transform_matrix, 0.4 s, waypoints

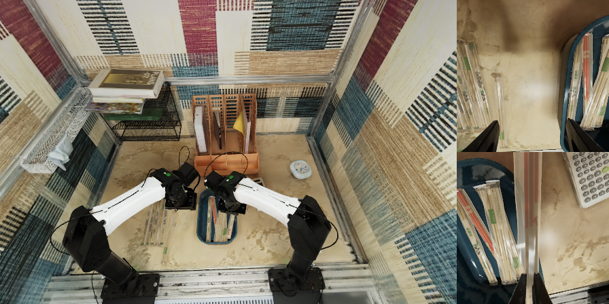R 234 -84 120, 14 -7 -99, -23 -97 4, 9. L 257 116 122, 12 -3 -99, -5 -100 2, 69. Camera -112 -59 915, 63 -1 -77, -3 -100 -1
right matrix: 0.963 -0.233 0.138 0.234 -0.224 -0.972 -0.074 -0.084 0.151 0.040 -0.988 0.120; gripper: 0.009
left matrix: 0.992 -0.046 0.118 0.257 -0.043 -0.999 -0.028 0.116 0.119 0.023 -0.993 0.122; gripper: 0.069

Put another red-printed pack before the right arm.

right matrix: 0.980 -0.118 0.158 0.221 -0.115 -0.993 -0.028 -0.224 0.160 0.009 -0.987 0.115; gripper: 0.000
left matrix: 0.995 -0.015 0.096 0.264 -0.016 -1.000 0.000 -0.014 0.096 -0.002 -0.995 0.115; gripper: 0.070
